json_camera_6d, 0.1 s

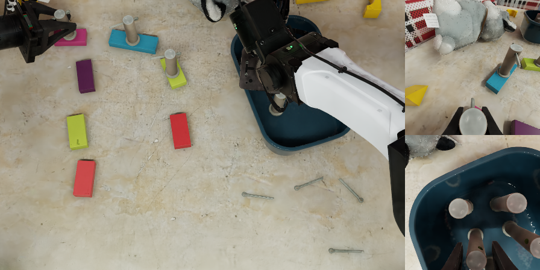R 114 -112 891, 4 -12 99, 100 8 -3, 32. L -246 -202 933, 80 -26 54, 48 81 -33, 20. Camera 853, 0 -36 -93
{"right": {"position": [0.114, -0.112, 0.891], "rotation": [0.075, -0.989, -0.127, 0.996, 0.079, -0.031], "gripper": 0.032}, "left": {"position": [-0.246, -0.202, 0.933], "rotation": [0.350, -0.522, -0.778, 0.483, 0.812, -0.327], "gripper": 0.020}}

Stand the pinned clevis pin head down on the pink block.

{"right": {"position": [0.114, -0.112, 0.891], "rotation": [0.075, -0.989, -0.128, 0.996, 0.079, -0.032], "gripper": 0.033}, "left": {"position": [-0.246, -0.201, 0.938], "rotation": [0.360, -0.528, -0.769, 0.494, 0.807, -0.322], "gripper": 0.000}}
